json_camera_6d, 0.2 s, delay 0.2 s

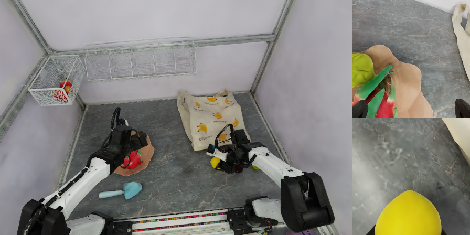R 206 226 864, -41 43 80, 38 -72 58, 48. L -193 100 840, 11 -18 98, 93 -33 -16, 94. Camera 873, -3 -63 -78
{"right": {"position": [0.206, 0.226, 0.864], "rotation": [-0.826, -0.548, -0.131, 0.382, -0.715, 0.585], "gripper": 0.048}, "left": {"position": [-0.193, 0.100, 0.840], "rotation": [-0.351, -0.927, -0.133, 0.930, -0.328, -0.164], "gripper": 0.094}}

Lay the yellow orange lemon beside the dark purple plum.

{"right": {"position": [0.210, 0.237, 0.892], "rotation": [-0.835, -0.524, -0.167, 0.363, -0.754, 0.547], "gripper": 0.042}, "left": {"position": [-0.263, 0.114, 0.881], "rotation": [-0.572, -0.812, 0.115, 0.813, -0.543, 0.209], "gripper": 0.090}}
